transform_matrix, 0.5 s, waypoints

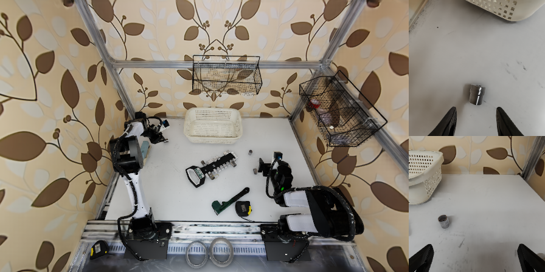R 330 -295 98, 95 -5 -30, -4 -100 2, 92. L 506 323 75, 38 -40 -83, -85 -51 -14, 44. Camera -137 43 890, 62 2 -78, 1 -100 -1
right matrix: 0.298 -0.041 0.954 0.330 0.011 -0.999 -0.047 -0.295 0.955 0.025 -0.297 0.098; gripper: 0.092
left matrix: 0.369 -0.846 0.384 0.506 -0.757 -0.514 -0.404 0.323 0.539 -0.141 -0.830 0.075; gripper: 0.044

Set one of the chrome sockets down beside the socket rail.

right matrix: 0.297 -0.041 0.954 0.330 0.011 -0.999 -0.047 -0.295 0.955 0.025 -0.297 0.098
left matrix: 0.257 -0.940 0.226 0.506 -0.829 -0.334 -0.448 0.317 0.496 -0.073 -0.865 0.069
